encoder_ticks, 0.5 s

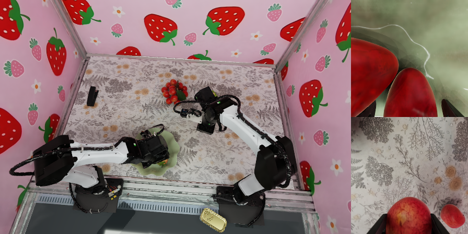R joints 33 90 69 -56 0 -45, 271 -131 123, 19 12 -97, 96 -23 16, 51. L joints -63 80 36 -24 -4 -84, 139 55 37, 23 -32 -92, 32 -87 38, 79. Camera -137 -30 959, 47 3 -88, 7 -100 1
2422,3067,2830,1410,2052,1535,51,1327,2958,2463,1778,2002,1095,79

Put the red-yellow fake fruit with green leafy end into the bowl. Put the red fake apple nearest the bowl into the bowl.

2422,3067,2830,1410,2052,1535,41,1374,2820,2638,1442,2009,1165,80
